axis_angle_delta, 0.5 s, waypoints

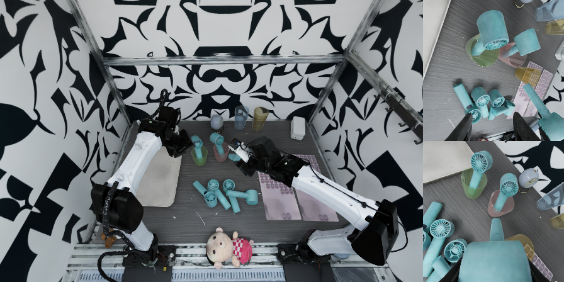R 315 -60 229, 62 41 -67, 73 -61 31, 53. L 362 155 234, 31 -41 -86, 33 -80 50, 45. Camera -119 66 887, 62 -1 -78, -1 -100 0

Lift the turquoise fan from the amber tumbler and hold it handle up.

right position: -1.1 6.3 4.2; rotation: 0.24 -0.93 -0.26 28.3; gripper: 4.0
left position: -1.7 -5.8 3.3; rotation: -0.59 0.79 -0.15 18.8; gripper: 4.4
